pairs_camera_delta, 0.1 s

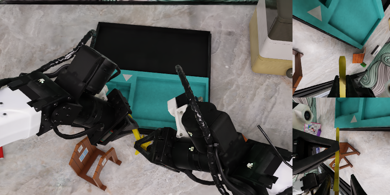R -2 102 628, -75 2 67, 62 39 68, 31. L -32 62 656, 56 30 77, 71 -66 -26, 9. Camera 731, -1 -50 -87

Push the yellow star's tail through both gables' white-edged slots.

R: position x=-3 y=-4 z=-3 rotation rx=+0.2 ry=-0.4 rz=+0.5 grip=+1 | L: position x=+0 y=-1 z=+1 rotation rx=+0.6 ry=-0.1 rz=+0.1 grip=-9
